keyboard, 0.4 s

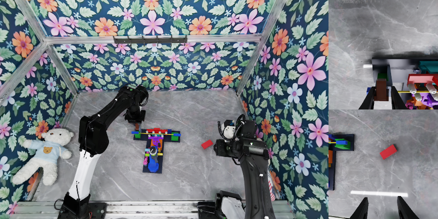R 237 703 338, -18 88 45, 98 20 0, 42. L -162 799 532, -1 100 -1, 100 0 -8, 24. Camera 883, -1 78 62, 100 1 0

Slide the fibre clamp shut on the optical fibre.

L> r1 w1
